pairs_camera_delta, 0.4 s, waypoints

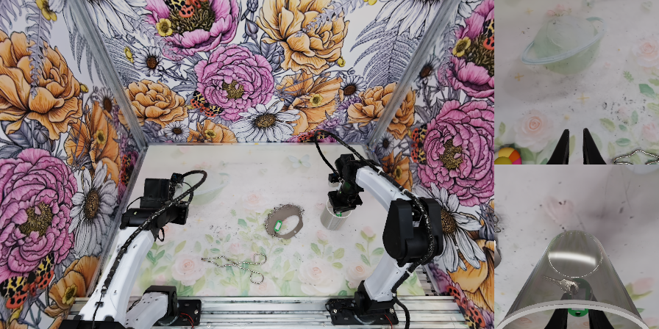R 341 172 906, 1 65 76, 99 -11 9, 20. L -220 146 809, 12 6 99, 98 15 -13, 14. Camera 886, 0 -65 -76

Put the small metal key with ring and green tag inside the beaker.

R: position x=-3 y=+7 z=+8 rotation rx=-0.1 ry=+0.0 rz=+0.0 grip=-5 | L: position x=+0 y=+0 z=+0 grip=+1
